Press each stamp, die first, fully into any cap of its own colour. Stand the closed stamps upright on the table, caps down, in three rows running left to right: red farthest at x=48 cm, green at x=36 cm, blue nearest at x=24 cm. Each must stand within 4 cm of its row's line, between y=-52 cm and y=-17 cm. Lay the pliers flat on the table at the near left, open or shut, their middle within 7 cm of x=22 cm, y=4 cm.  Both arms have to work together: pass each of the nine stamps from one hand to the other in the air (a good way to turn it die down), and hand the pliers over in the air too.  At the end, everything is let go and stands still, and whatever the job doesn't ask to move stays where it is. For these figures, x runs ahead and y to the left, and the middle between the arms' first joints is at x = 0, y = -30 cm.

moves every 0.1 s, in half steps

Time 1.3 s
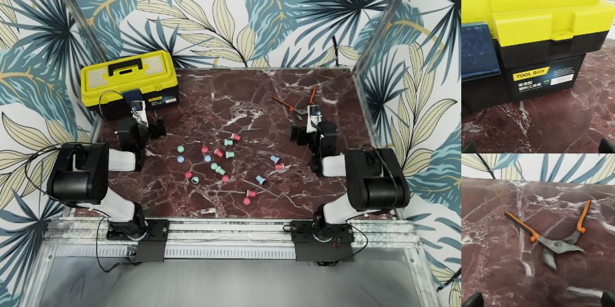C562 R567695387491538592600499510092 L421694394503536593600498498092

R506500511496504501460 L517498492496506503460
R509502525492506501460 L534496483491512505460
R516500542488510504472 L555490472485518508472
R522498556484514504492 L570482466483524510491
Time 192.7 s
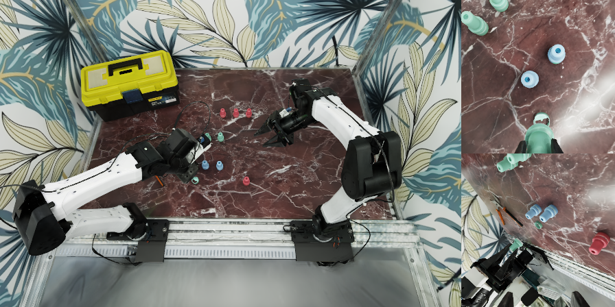C562 R523676358424564490561566457044 L467692340527590534569506428017

R519528504511498492500 L481530482484496504490
R517526504511498492500 L481532480485496506490
R517524504511498492500 L481532480485498506490
R517526504509498493500 L481532482485498506490
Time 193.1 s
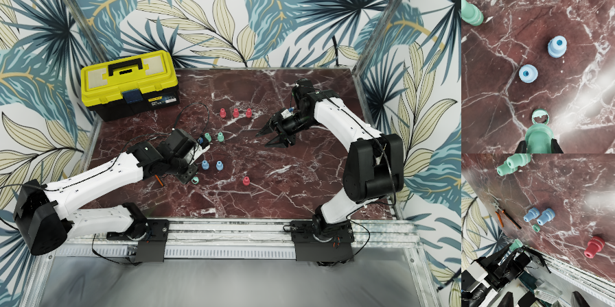C562 R525677358424565492562567459044 L465694339526592530570504429017

R514526502507498491500 L484526484487498506490
R510524503505498491500 L486522484489498506490
R508522503505498493500 L490516485492500503490
R508522501505498493500 L490514485492500503490
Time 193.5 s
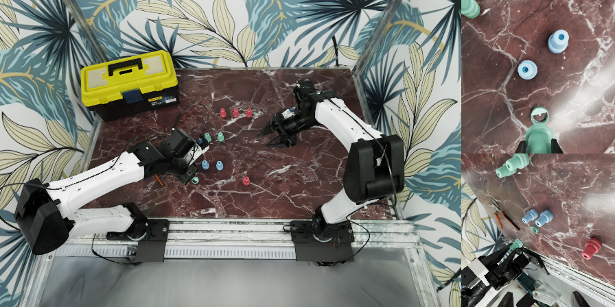C562 R525677358425565493562567460044 L465696338526592528570502429017

R508522501505498493500 L490514487493500505490
R506518501503500494500 L490510489495500505490
R504512503 L490510489495500505490
R503506504 L490510489494500503490
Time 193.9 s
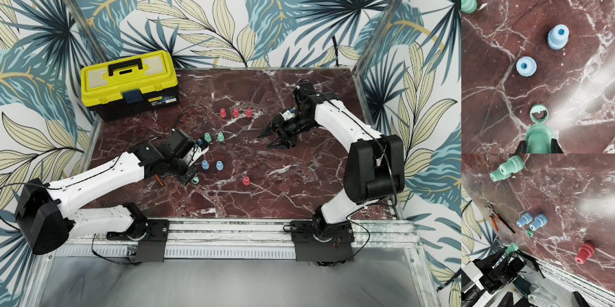C562 R526680359427568494564566461044 L464696337525593527570502429017

L493506493
L496502497
hold
hold
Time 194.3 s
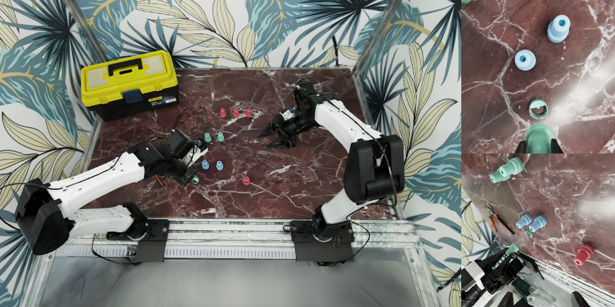C562 R526680359427568494564566462044 L463697337524594525571501429017

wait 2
L505516507507500495490
L510534513513500490490
L512540517517500488490
L517528524520500483490
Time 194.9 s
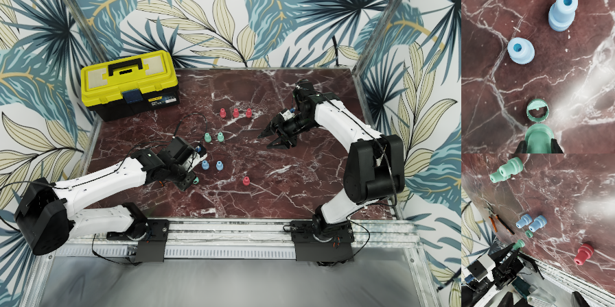C562 R526680359427568494564566462044 L462705335524594525571501429017

L522502529520500483490
L522488527516500486490
L519482524513500490490
L514486516509500493490
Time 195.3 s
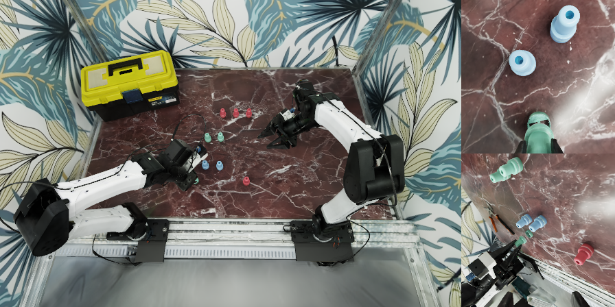C562 R526680359427568494564566462044 L464706337528591529571501429017

L510488513507500495490
L510488513507500495490
L508490511505500495490
L505492507
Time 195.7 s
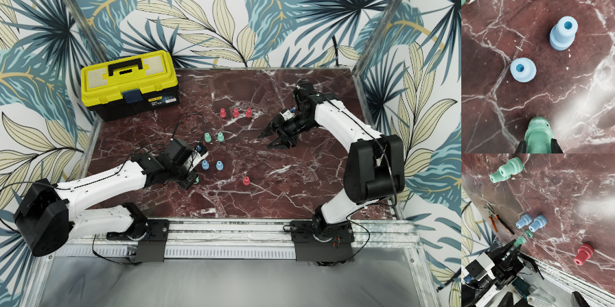C562 R526680359427568494564566462044 L465705338530590531571501429017

L503494506
L502496502
L498510498499500504490
L496520497493500507490
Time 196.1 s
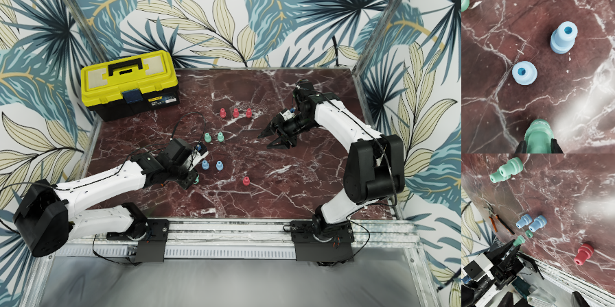C562 R526680359427568494564566462044 L465705339531590532571501429017

L493532491489500512490
L490542487486500514490
L490542487486500514490
L490540487486500514490
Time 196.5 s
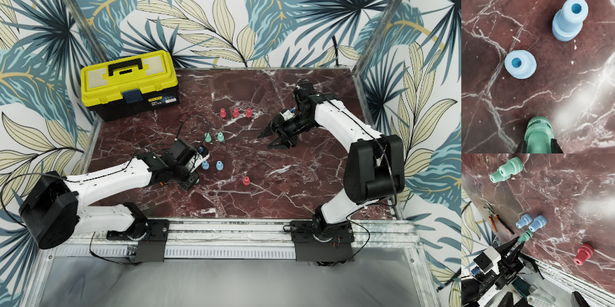C562 R526680359427568494564566462044 L464710338526593527571501429017

L490534487487500512490
L488532485487500512490
L488526485489500512490
L486526484489500512490
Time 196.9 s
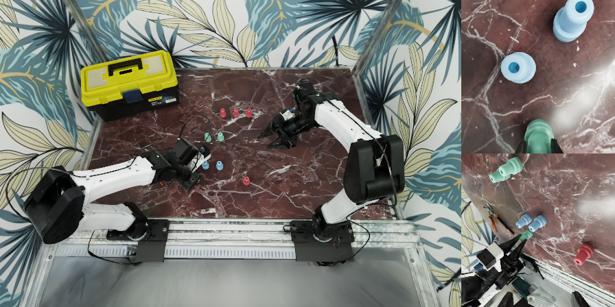C562 R526680359427568494564566461044 L465711338525593526571501429017

L488508485495500505490
L491490491502500498490
L495472495507500493490
L500460498513500488490
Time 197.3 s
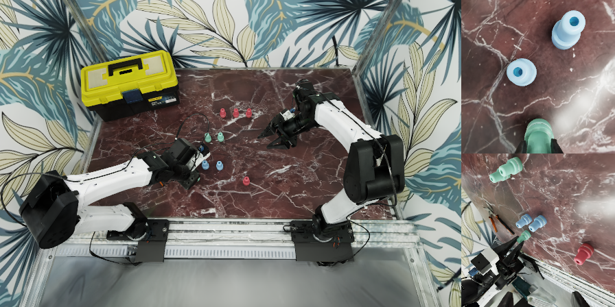C562 R526680359427568494564566461044 L465707339529591530571501429017

L507448505507502495490
L511442509500506502490
L516434514495508507490
L530440526495512507490
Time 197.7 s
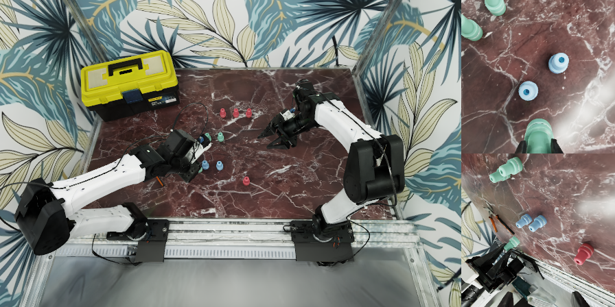C562 R526680359427568494564566461044 L469695343533588535569502428017

L534460530491514511490
L537482535490516513490
L542490541489518512490
L547494546491520509490
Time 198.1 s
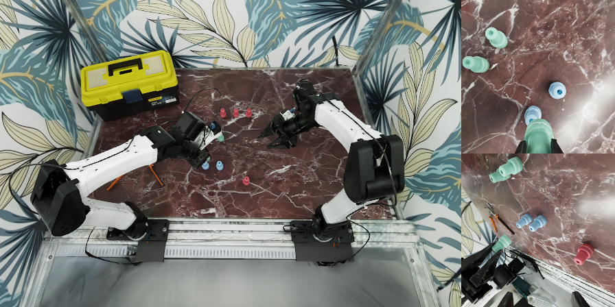C562 R526680359427568494564566461044 L476690352532590531564504423017

L549498548493520507490
L551504550493522505490
L551510550493522505490
L551514552493522505490
